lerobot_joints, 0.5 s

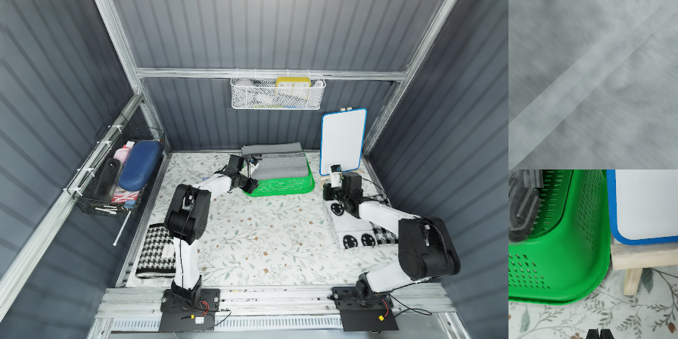R joints 5 88 44 7 -5 1, 416 -246 107, 78 17 -60, 16 -98 -8, 0. L joints -20 114 78 -14 13 16, 471 94 75, 50 -43 -75, -64 -77 1, 68. Camera -131 90 864, 65 -1 -76, -1 -100 1
{"right_j1.pos": 5.0, "right_j2.pos": 87.8, "right_j3.pos": 43.9, "right_j4.pos": 7.4, "right_j5.pos": -4.9, "right_j6.pos": 0.9, "right_grip.pos": 0, "left_j1.pos": -20.0, "left_j2.pos": 113.8, "left_j3.pos": 78.1, "left_j4.pos": -14.4, "left_j5.pos": 13.2, "left_j6.pos": 16.0, "left_grip.pos": 75}

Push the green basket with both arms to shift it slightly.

{"right_j1.pos": 6.3, "right_j2.pos": 91.7, "right_j3.pos": 47.8, "right_j4.pos": 8.3, "right_j5.pos": -3.9, "right_j6.pos": -3.5, "right_grip.pos": 0, "left_j1.pos": -20.0, "left_j2.pos": 113.8, "left_j3.pos": 78.1, "left_j4.pos": -14.4, "left_j5.pos": 13.2, "left_j6.pos": 16.0, "left_grip.pos": 74}
